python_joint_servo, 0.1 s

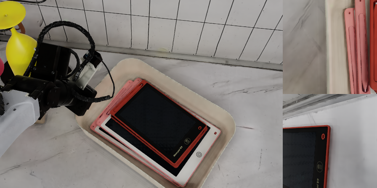R joints -9 50 21 -22 24 81, 226 -406 70, 50 -48 -72, -82 -1 -57, 35. L joints -7 126 101 -32 12 18, 541 205 76, 49 -28 -82, -49 -87 1, 3. Camera 160 24 766, 50 6 -86, 13 -99 1
right.servo_j([-0.157, 0.881, 0.366, -0.376, 0.414, 1.419])
right.gripper.move(0.035)
left.servo_j([-0.121, 2.201, 1.757, -0.562, 0.210, 0.312])
left.gripper.move(0.003)

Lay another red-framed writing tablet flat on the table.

right.servo_j([-0.070, 0.865, 0.627, -0.691, 0.432, 1.438])
right.gripper.move(0.036)
left.gripper.move(0.000)
